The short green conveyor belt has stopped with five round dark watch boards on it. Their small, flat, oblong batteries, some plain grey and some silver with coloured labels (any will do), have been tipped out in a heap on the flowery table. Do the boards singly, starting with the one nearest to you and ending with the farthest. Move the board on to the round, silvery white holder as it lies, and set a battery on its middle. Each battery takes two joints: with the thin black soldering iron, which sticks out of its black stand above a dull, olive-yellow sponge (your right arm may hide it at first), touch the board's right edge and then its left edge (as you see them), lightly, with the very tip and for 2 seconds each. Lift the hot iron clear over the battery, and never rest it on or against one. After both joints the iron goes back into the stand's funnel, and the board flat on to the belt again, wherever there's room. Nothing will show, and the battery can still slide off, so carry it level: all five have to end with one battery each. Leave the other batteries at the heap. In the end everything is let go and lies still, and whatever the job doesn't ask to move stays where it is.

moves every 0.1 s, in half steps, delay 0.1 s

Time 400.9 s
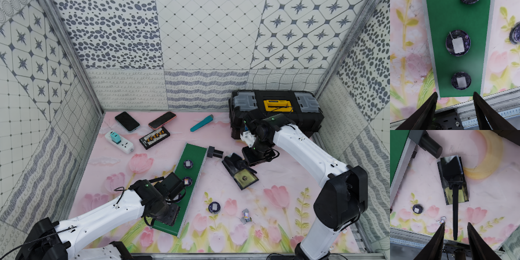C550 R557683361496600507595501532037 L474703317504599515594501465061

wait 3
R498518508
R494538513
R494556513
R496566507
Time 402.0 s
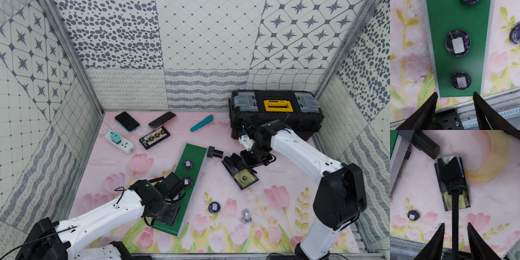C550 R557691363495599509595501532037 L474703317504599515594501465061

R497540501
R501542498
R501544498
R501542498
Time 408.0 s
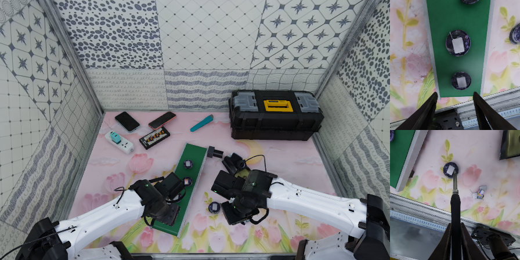C550 R534689312492600502594507534014 L474702317504599515594501465061

R497512497497500495490
R497510497
R497506497
R497502497
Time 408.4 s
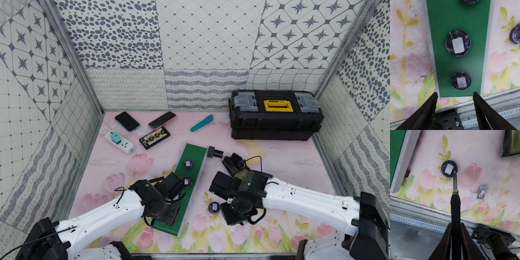C550 R534691312495600500594505533014 L474702317504599515594501465061

R497498497
R499498497
hold
hold
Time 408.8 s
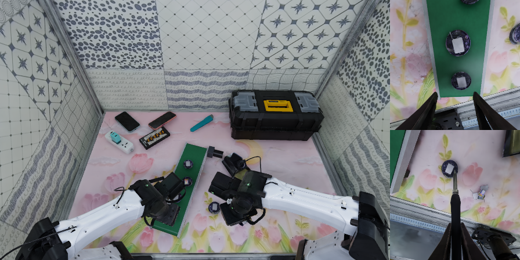C550 R534691312495600500594505533014 L474702317504599515594501465061

hold
R501504498499498497490
R500510500497498495490
R500514500495498494490
R500514500496500492490
R500512500497500495490
R499512502497500495490
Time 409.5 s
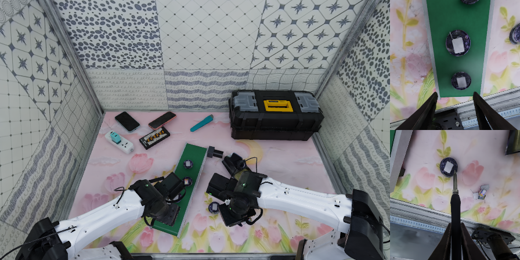C550 R534694312498600498594502533014 L474702317504599515594501465061

R499510502
R500512500497500495490
R500506500
hold
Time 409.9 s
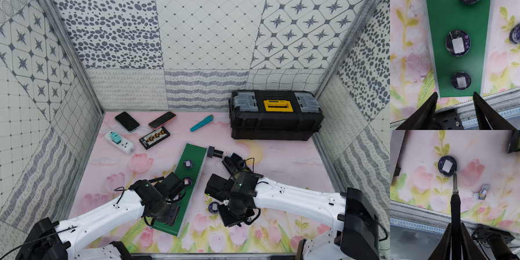C550 R534695312500600497594501533014 L474702317504599515594501465061

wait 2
R500504500
R500506500497500497490
R500506500
R500506500
R500506500
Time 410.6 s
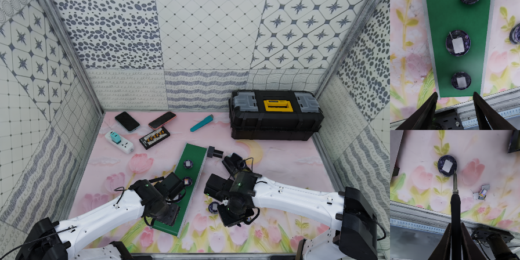C550 R534695312501600497594500533014 L474702317504599515594501465061

R502506501
R500506500
R502506501
R502506501
R502506501
R502506501
R502506501
R502506501
R502506501
R502506501
R502506501
R502506501
R502506501
R502506501
R502506501
R502506501
R502506501
R502506501
R502506501
R502506501
R502506501
R502506501
R502506501
R502506501
R502506501
R502506501
R501474496
R500442492
R502430494
R506430495
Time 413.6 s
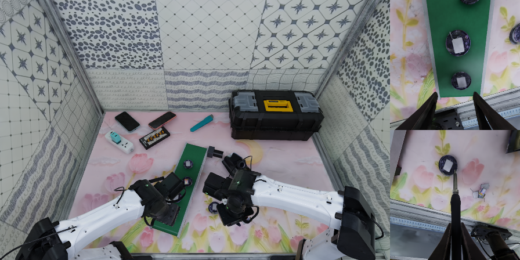C550 R533692312502600496594500534014 L474702317504599515594501465061

R514452494
R516466495
R503480497501498503490
R487488500505496510490
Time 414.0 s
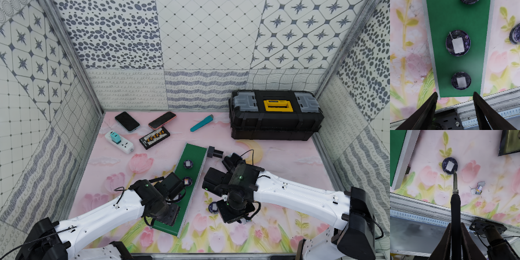C550 R533686312502600496594499534014 L474702317504599515594501465061

R470498503511494518490
R459504504513492525490
R463506505513492525490
R470504507509496518490
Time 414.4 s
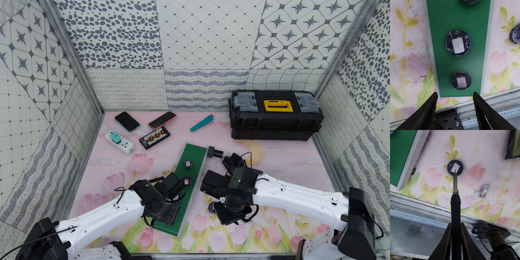C550 R530688311498600498593503536014 L474702317504599515594501465061

R474502509505496510490
R481504507503496505490
R486508504
R491508503500498500490
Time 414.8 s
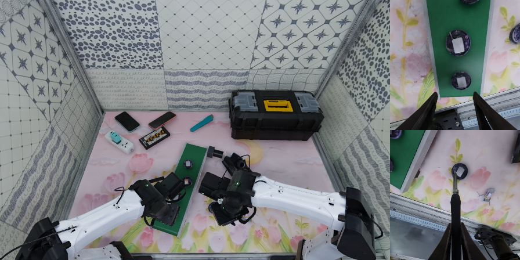C550 R527691312496600499593504537014 L474702317504599515594501465061

R493508502501498498490
R496508501
R496506501501498498490
R495502503
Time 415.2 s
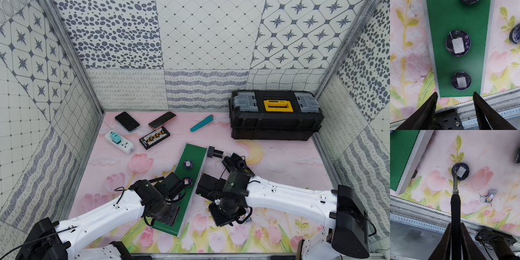C550 R526693312498600498593503537014 L474702317504599515594501465061

R497500503
R497496503
R497494503
R497494501
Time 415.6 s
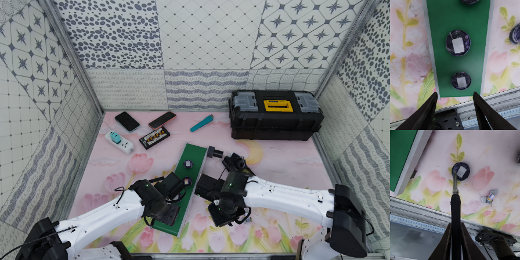C550 R526694312498600498593502537014 L474702317504599515594501465061

R497494503
R499494502
R499494502
R499496502
R499496502
R499496502
R501496503
R502496501
R502496501
R502496501
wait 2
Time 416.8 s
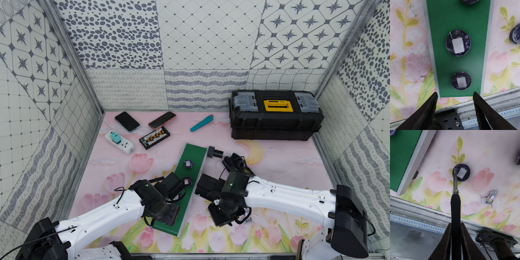C550 R526693312497600499593503538014 L474702317504599515594501465061

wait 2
R502506501497500497490
R502510501
R503516499495500494490
R503520499494500492490
R503524499495500490490
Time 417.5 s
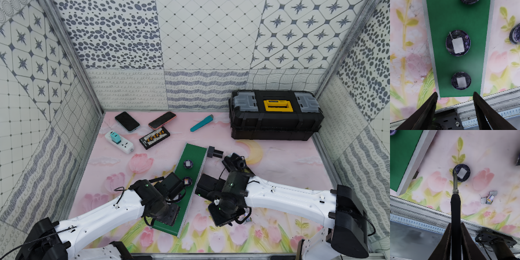C550 R526693312497600499592503538014 L474702317504599515594501465061

R503526499495500490490
R503522499494502492490
R503518499496502492490
R503516499496502492490
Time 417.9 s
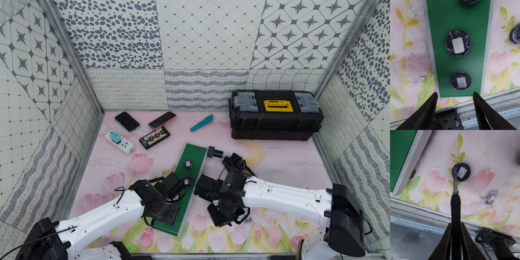C550 R526695312499600498592502538014 L474702317504599515594501465061

R503516499495502494490
R503514499495502494490
R503514499495502494490
R503512499497502495490
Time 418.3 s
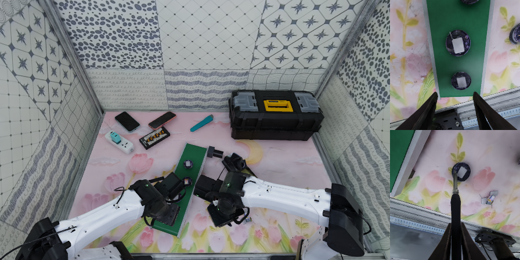C550 R526695312500600498592501538014 L474702317504599515594501465061

R502508501
R503508499
R503506499
R503506499
R502506501
R503506499
R503506499
R503506499
R503506499
R502506501
R502506501
R503506499
R503506499
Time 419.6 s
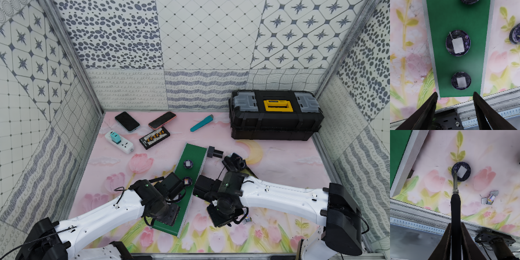C550 R526696312501600497592500538014 L474702317504599515594501465061

R502506501
R503506499
R503506499
R503506499
R503506499
R502506501
R502506501
R503506499
R503506499
R502506501
R502506501
R502506501
R502506501
R502506501
R502506501
R490474497
R479442493
R485430493
R498428493
R517450493
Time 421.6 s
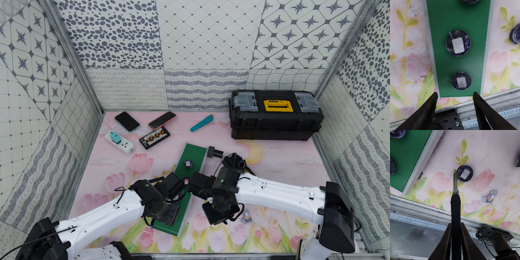C550 R522690313501600497592500538014 L474702317504599515594501465061

R521462494
R513470498
R508472500
R504474501503500505490
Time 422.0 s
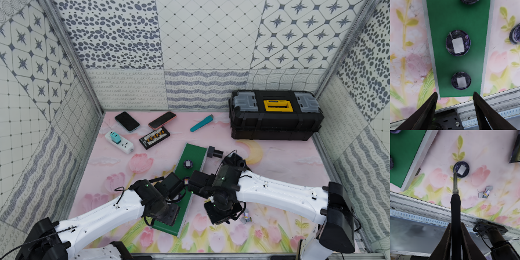C550 R524688312505600495592497538014 L474702317504599515594501465061

R501474503502500507490
R515470513504502508490
R526468523504502508490
R549464538506502508490
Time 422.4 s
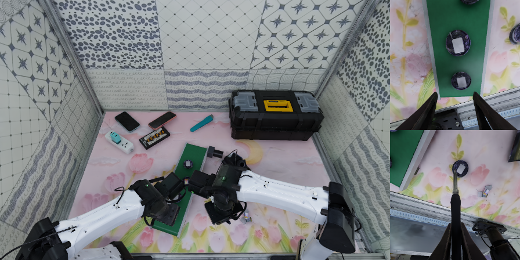C550 R525687312505600495592497538014 L474702317504599515594501465061

R565464548506502508490
R570470543505500506490
R573474542506498502490
R573478542506496502490
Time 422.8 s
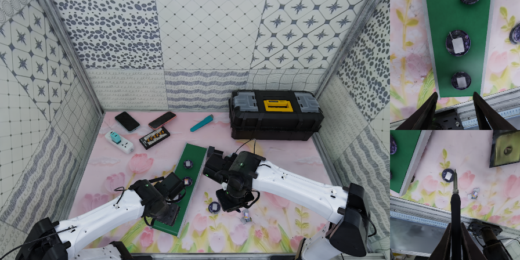C550 R534682320501600497594500533014 L474702317504599515594501465061

R573480542506496502490
R576478545506496502490
R576476545506494502490
R572476544506494502490
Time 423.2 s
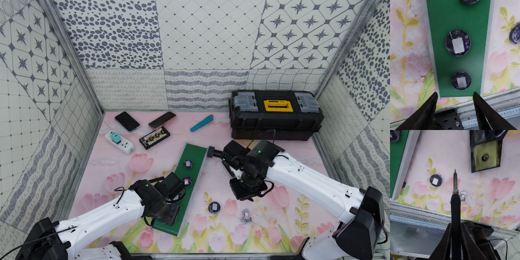C550 R544680328500600499595501530014 L474702317504599515594501465061

R573476542506494502490
R570474543506492502490
R563472541507492504490
R553470538509492505490
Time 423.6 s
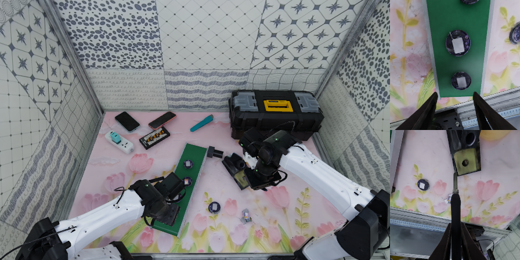C550 R557678336500600499596500527014 L474702317504599515594501465061

R544470533509492505490
R523486533507492504490
R505500531507492504490
R493506523505492504490
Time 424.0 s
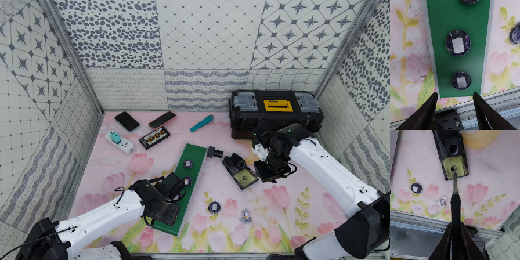C550 R564676341500600500596500528014 L474702317504599515594501465061

R490512526505494504490
R489514528505496504490
R490514526505498504490
R493510521505498504490
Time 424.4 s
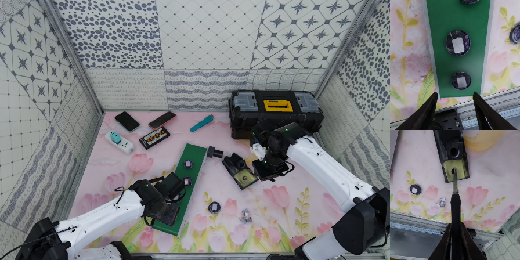C550 R563678343500600500595500530014 L474702317504599515594501465061

R496504513505498504490
R497502510
R498502506
R497504510
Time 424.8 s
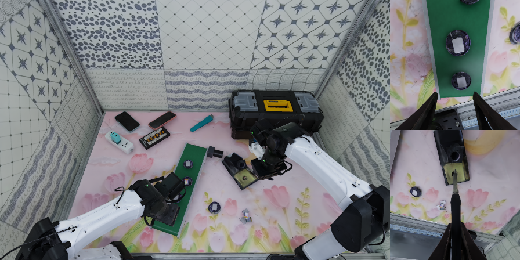C550 R562679344499600501595500530014 L474702317504599515594501465061

R496508511
R496512513
R496516513
R496516513
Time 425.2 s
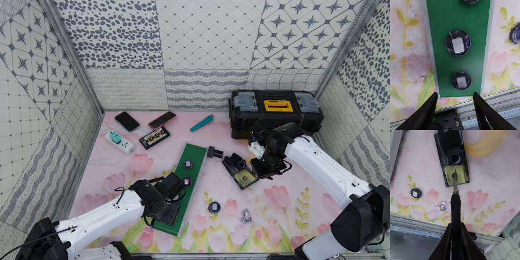C550 R562679346499600502595500530014 L474702317504599515594501465061

R496514511
R497510510
R498510508
R498508506
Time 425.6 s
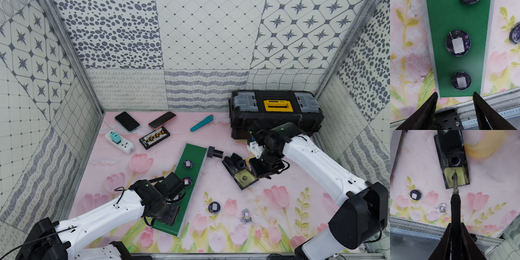C550 R561681347499600502595500530014 L474702317504599515594501465061

R499508504
R499506504
R499506502
R499504502
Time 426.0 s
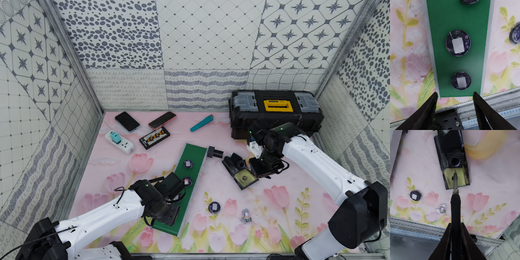C550 R561681347499600503595500530014 L474702317504599515594501465061

R499504502
hold
hold
hold
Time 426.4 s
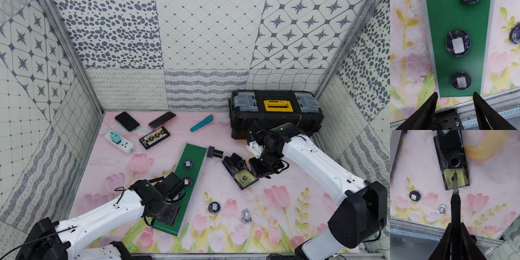C550 R561682348499600503595500531014 L474702317504599515594501465061

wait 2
R499504504
R498506508
R496510511
R496510513
R495508515
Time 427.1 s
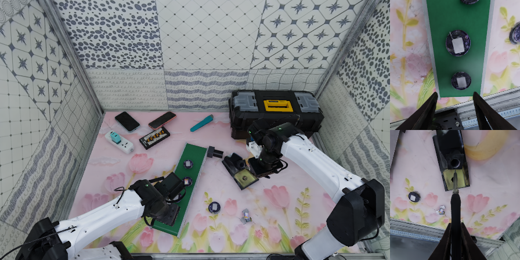C550 R561683349499600502595500531014 L474702317504599515594501465061

R493508515503500503490
R493506515
R493508515
R493510515
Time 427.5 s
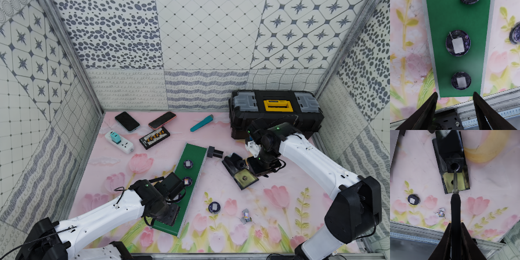C550 R561685351499600503595500531014 L474702317504599515594501465061

R494512513
R492510512
R492510512
R495506509
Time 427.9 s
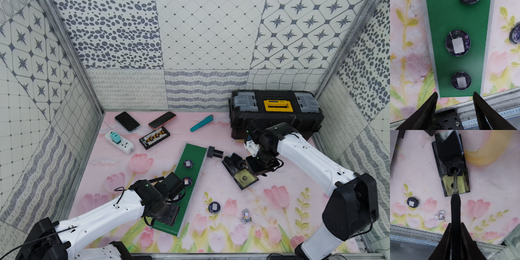C550 R560687352498600503595501531014 L474702317504599515594501465061

R496502507
R497498503
R497498501
R497498501
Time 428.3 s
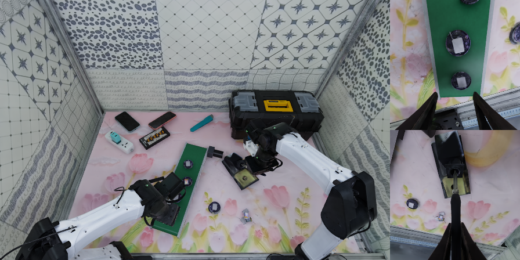C550 R560687353498600503595501531014 L474702317504599515594501465061

R497498501
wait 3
R496502505
R496506511
R495510515
R495510517
R492506518
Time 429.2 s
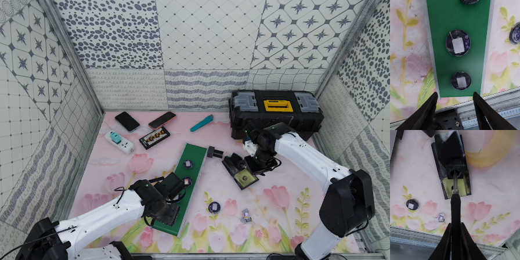C550 R559689354498600502595501531014 L474702317504599515594501465061

R492504518
R492506518504500501490
R492506518
R495504517
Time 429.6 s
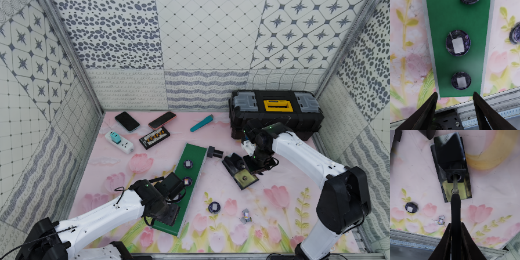C550 R559691356498600502595501531014 L474702317504599515594501465061

R495504517
R495506517
R495504517
R495506517
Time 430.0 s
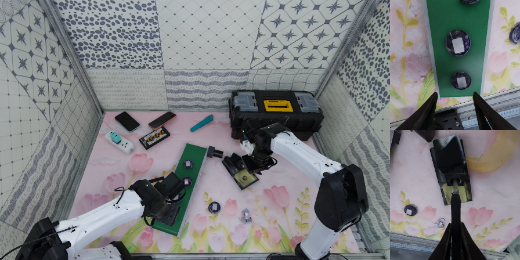C550 R558693358498600503595501531014 L474702317504599515594501465061

R495506517
R495504515
R495506515
R495506515504498501490
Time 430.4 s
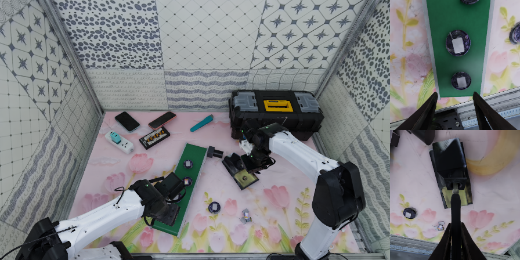C550 R558695359498600503595501531014 L474702317504599515594501465061

R495506515
R495508515
R495510515
R495510515
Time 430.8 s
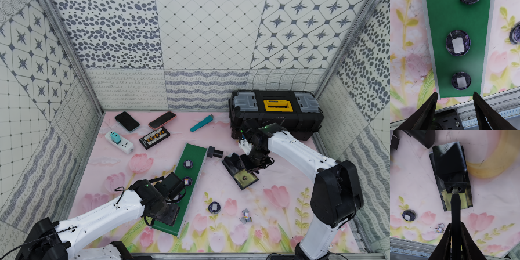C550 R557696361497600504595501531014 L474702317504599515594501465061

R495510515
R495510515
R496508513
R497504510
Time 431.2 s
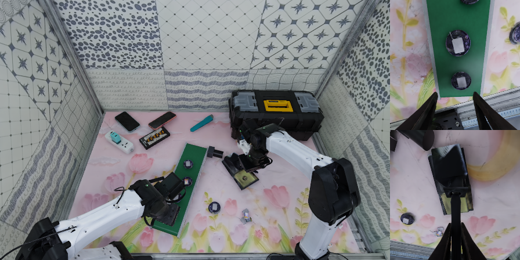C550 R557698362497600504595501531014 L474702317504599515594501465061

R498500508
R498498506
R499498504
R499498504
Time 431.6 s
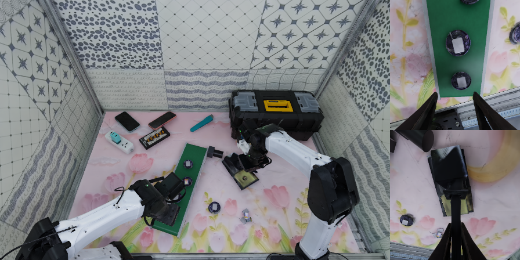C550 R556699363497600504595501532014 L474702317504599515594501465061

R499496504
R497496501
R499496502
hold
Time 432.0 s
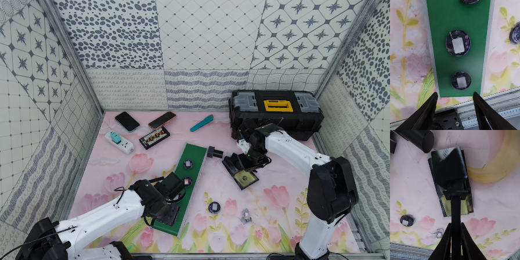C550 R556699363497600504595501532014 L474702317504599515594501465061

hold
R500498500500500500521
R499498502500500500521
R500498500500500500517
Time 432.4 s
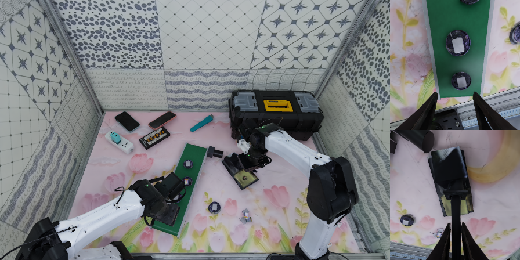C550 R556698363497600504595501532025 L474702317504599515594501465061

hold
R501504496
R501504496
R501492496 L522494505
R501480496 L543488511
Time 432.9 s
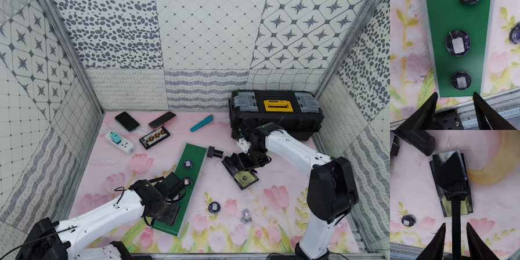C550 R556698364497600505595501532034 L474703317504599515594501466061

R501472498 L569486520
R501468498 L585486525
R501468496 L588490528
R502476492 L564494522504494499500
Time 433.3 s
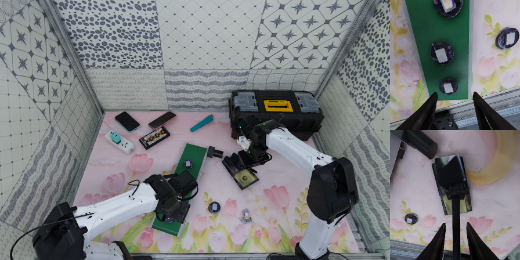C550 R556694365497600505595502532034 L484702319504599512593501463061

R502468492 L564500522504494499500
R502460492 L568504524504494499500
R502448494 L583510528504494501500
R502458494 L566508523
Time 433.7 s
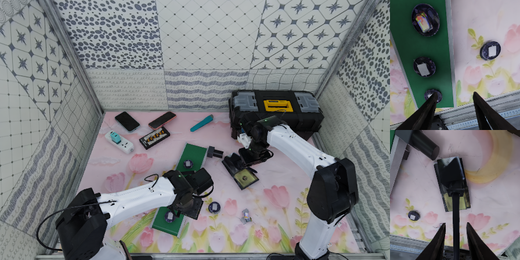C550 R556690365497600505595502532034 L495702322503599512593502464061

R504468489 L568510524504496499500
R504474487 L570510524504496499500
R503472490 L580514525
R502474494 L567516519
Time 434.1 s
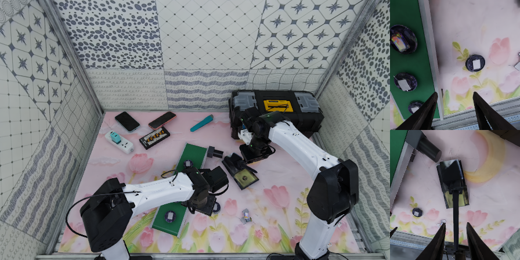C550 R556685365497600505595502532034 L507704326504599513594501465060

R502484492 L556512516
R502494492 L546510514
R502498492 L543508516
R501498496 L536510511
